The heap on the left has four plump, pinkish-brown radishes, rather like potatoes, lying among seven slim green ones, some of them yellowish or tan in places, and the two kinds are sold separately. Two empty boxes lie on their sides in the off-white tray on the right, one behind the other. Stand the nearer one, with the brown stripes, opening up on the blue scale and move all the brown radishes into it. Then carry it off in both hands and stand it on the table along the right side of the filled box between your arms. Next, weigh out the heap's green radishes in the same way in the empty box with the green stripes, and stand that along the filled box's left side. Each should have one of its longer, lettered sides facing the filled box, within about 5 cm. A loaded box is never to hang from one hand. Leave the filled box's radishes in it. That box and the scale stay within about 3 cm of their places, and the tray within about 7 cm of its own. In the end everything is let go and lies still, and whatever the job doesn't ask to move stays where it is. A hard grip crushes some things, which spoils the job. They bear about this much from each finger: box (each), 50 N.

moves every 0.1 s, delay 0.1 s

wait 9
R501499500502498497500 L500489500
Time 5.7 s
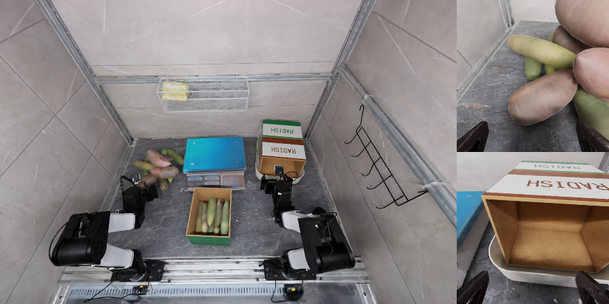C550 R552697377505531595600498496094 L389710370472546584596504529094

R501497500503496493500 L500478499
R503495500506493488494 L500459500
R504492501509491484494 L500443503
R504488502511489480489 L503437505498497498500
R502484503514487478491 L505441504493495497500
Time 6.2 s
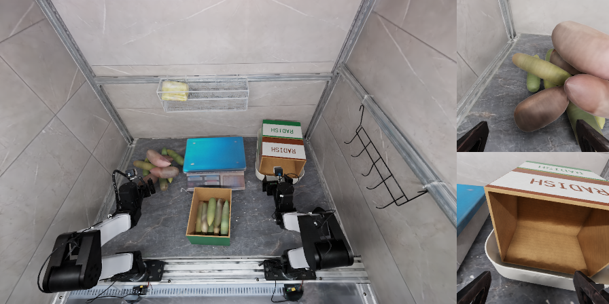C550 R553698377502528596599487501087 L389696371472543586596503529094

R501480504515486477489 L508448507488491493500
R500479503516485476493 L510454508484487491500
R499478502516484475490 L511467511482482488500
R498478502517484475493 L511480513480479487500
R498480501516484475491 L510495512478477487500
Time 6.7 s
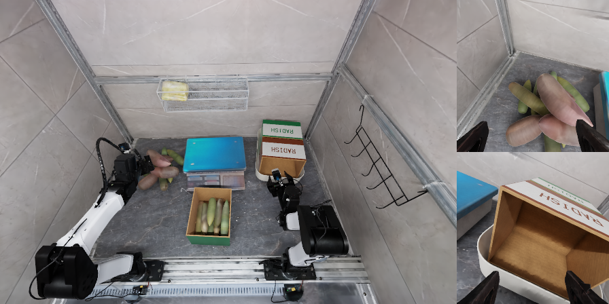C550 R556695378494517598591461513070 L395668381470549582593495536094

R497481501516484475494 L508499510479475487500
R497481501516483475492 L509502510480475488500
R497482501516483474495 L509504510482475488500
R497481502516483474493 L509511509482476489500
R496479504516483474495 L509516508482476489500
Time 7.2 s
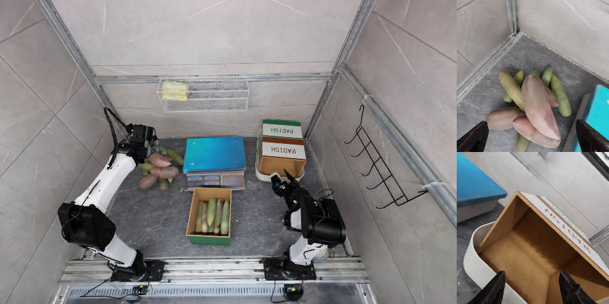C550 R558692378480507598573435520057 L402664394465570562580489558094

R496480505516483474494 L508521505483478491500
R497483505516483475500 L507523503484480492500
R498488505514484475495 L505522496486484494500
R498489505514484475500 L504518494488487495500
R498489505514484475500 L502513489491492497500
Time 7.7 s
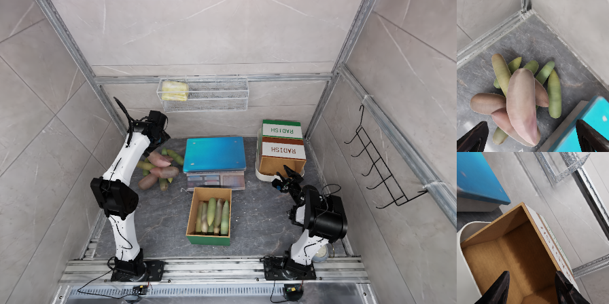C550 R559687380464499593548414518048 L407669403463582543564489576094

R499491506513484475500 L501507489493495499500
R500494506512485476500 L500506488494497500500
R501497507511485476500 L501504492496498500500
R501501506509487479500 L501504494497498501500
R501503506507488481500 L501504495497499501500
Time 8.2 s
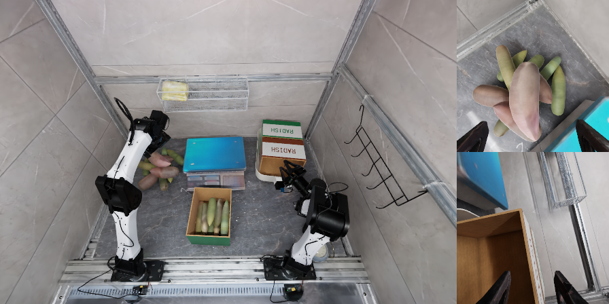C550 R561681384446496584514401504048 L407671402463585537560491580094

R500505504505490485500 L500503496
R501505504503492489500 L499502498
R501507503500495494500 L498500499
R501507502499497497500
R501506502
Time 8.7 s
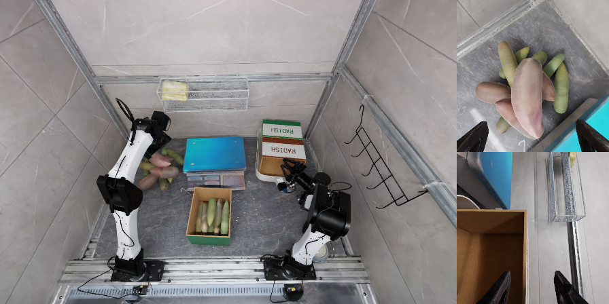C550 R561681385439498579500400498048 L408672401462586535559493580094

R502505502
R503504502
R503504503
R503503502
R502502502
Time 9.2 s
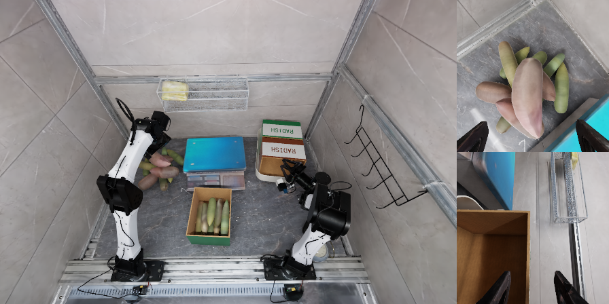C550 R561682385438500578499400499048 L408672400462586535559494580094

hold
hold
hold
hold
R501500509500500500494 L496512503499501499500
R502501519500501500494 L491525505498502498500
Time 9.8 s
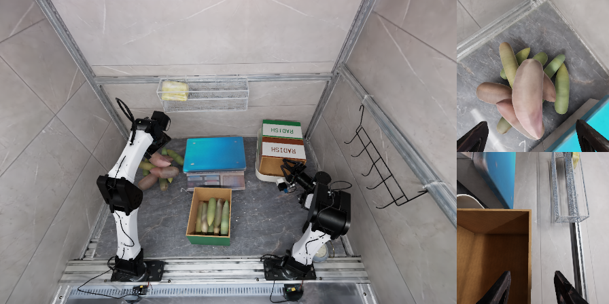C550 R561682385438500578499400499046 L407672401462585535559494580094

R502502528500501500489 L487541507497503498500
R501503531499501500489 L484545509497504496500
R499503530499501500489 L485535512501504495500
R498503528499502501493 L490525515504504495500
R498503518 L494522515505504496500
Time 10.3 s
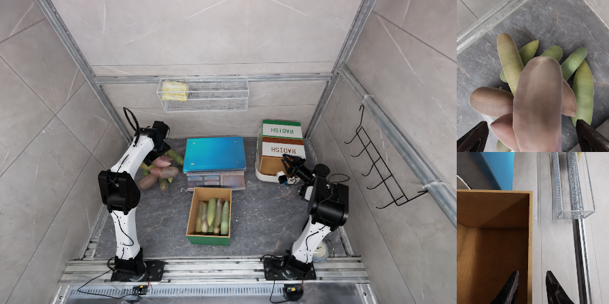C550 R563683397438500578499400499027 L401692402462588528560501580094

R497503510 L496523515505504496500
R497501504 L496524514504503496500
R497501503 L495524512503502496500
R497501503 L497518510502502497500
R497501502 L500515506500502497500
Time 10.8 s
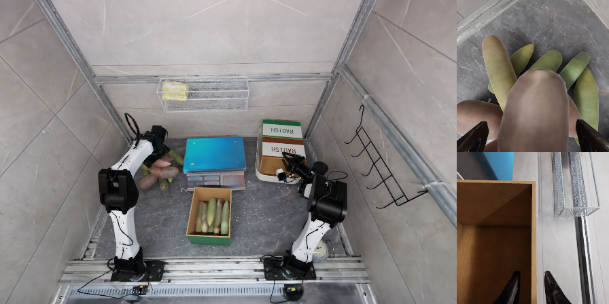C550 R563683399439500579499400499027 L398698406463587533561496579094

R498500501 L502512502499502497500
L502510500498502497500
L501509499498502497500
L501509499498502497500
L501508498498502498500
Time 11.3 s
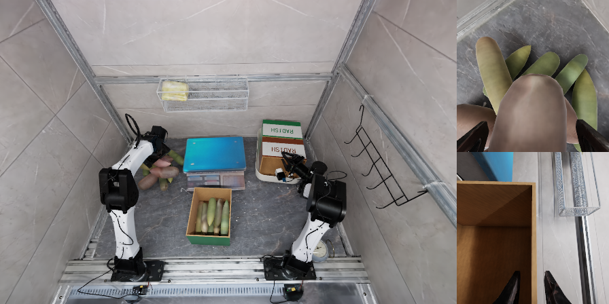C550 R563683399439500580499400499027 L398700407464587533561495579094

L500507498
L501504499
hold
hold
hold
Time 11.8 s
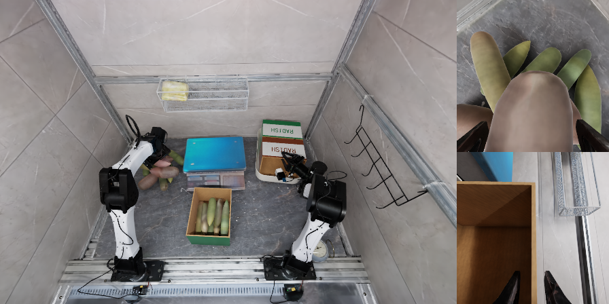C550 R563683399439500580500400500027 L399702407466588532562495578094

hold
R500500500500500499494 L499499500500499500460
R500500500500500500494 L499499500500499500460
R500500500500500499489 L499500500500499500460
R500499500501500499489 L500499501501500500460
R500499500501500499491 L500499501501500500460
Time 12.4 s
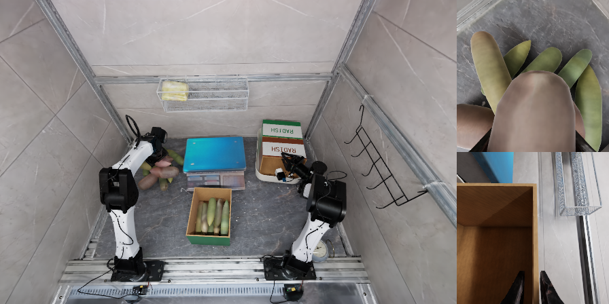C550 R563684399439500580500400501015 L399702406466588532562496578061

R500499500501500499493 L500499501501500500460
hold
hold
hold
hold
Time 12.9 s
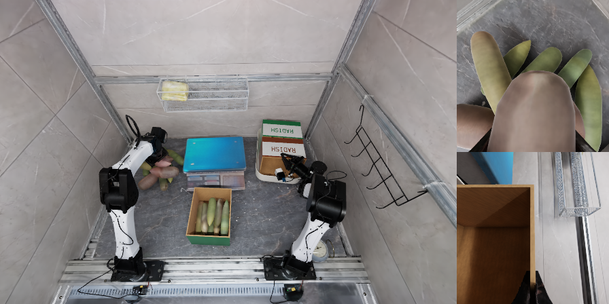C550 R562683399439500579500400500004 L399702406466588532562496578061

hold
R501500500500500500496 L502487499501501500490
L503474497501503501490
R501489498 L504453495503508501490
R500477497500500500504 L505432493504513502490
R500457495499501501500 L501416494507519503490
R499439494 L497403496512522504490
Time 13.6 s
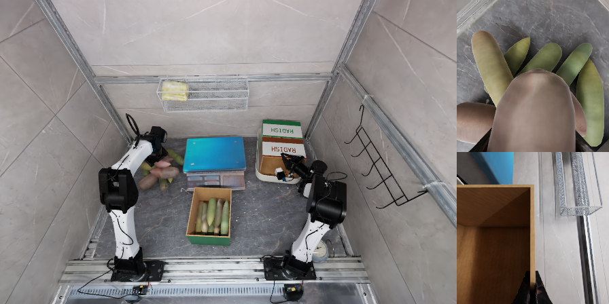C550 R562683399439502580500400503004 L399699405468590531568499574061

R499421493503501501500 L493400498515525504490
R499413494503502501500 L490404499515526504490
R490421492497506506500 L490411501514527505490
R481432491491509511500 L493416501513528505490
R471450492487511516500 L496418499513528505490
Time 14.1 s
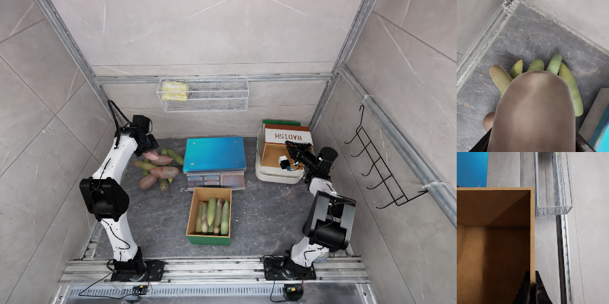C550 R560654396443502582503400505004 L395674405477586547587496550061

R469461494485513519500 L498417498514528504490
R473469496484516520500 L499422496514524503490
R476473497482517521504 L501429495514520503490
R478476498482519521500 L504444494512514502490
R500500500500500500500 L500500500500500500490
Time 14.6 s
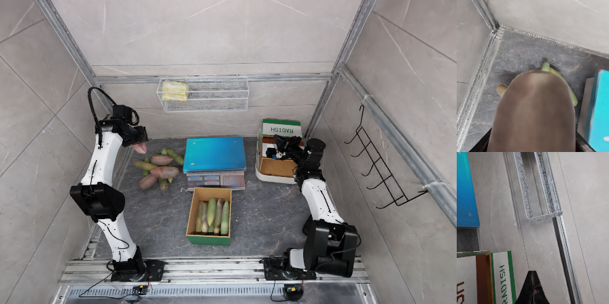C550 R544642393452509588524406523000 L392660406488583555596496527061

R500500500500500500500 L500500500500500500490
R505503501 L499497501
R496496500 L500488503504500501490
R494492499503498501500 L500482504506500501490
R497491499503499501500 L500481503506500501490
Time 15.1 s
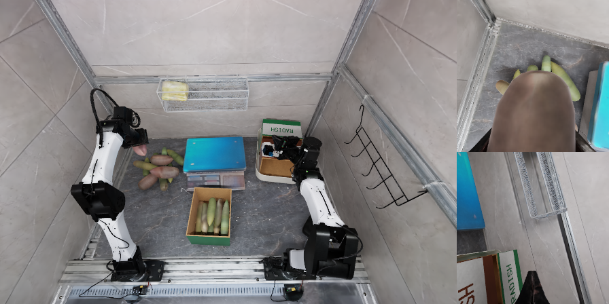C550 R545645393453512588524406525000 L392665405489585551596497527061

R497491499503499501500 L500481503506500501490
R501499495506498499514 L500481503506500501490
R506508491508496497509 L500481504506500501490
R512523484510494495515 L500482503506500500490
R517529479513492492508 L500485503505500500490
R520532476517490490520 L500490501504500500490
